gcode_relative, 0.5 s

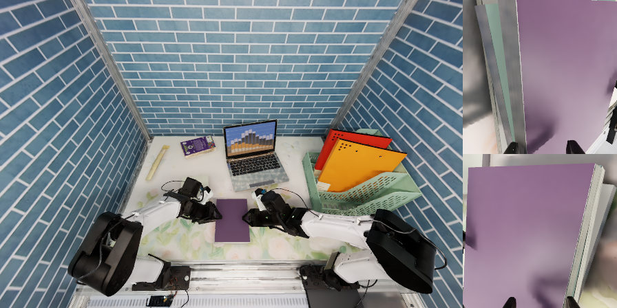R 205 -18 61, 24 65 -72, 18 -76 -62, 35. L 208 117 59, -1 -66 -75, -1 -75 66, 33. Camera -55 60 800, 64 -1 -77, -1 -100 1

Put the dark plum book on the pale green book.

T1 G91 G1 X-1.8 Y-1.6 Z-13.4 A0.0 B0.4 C2.3 S33.8
T2 G91 G1 X-1.0 Y1.1 Z-12.1 A0.6 B0.7 C1.6 S32.7
